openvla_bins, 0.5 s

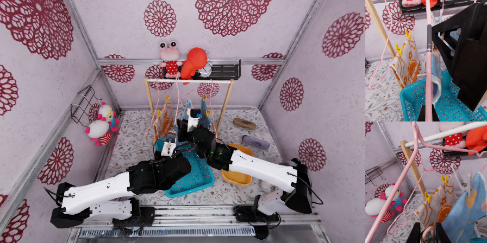R -8 0 670, -48 -60 63, 85 -14 51, 18. L -47 100 636, 8 -52 85, 99 16 0, 3. Camera 896, 0 -64 -76

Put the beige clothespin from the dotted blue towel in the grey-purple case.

135 119 115 127 127 125 36 127 128 128 125 137 118 0
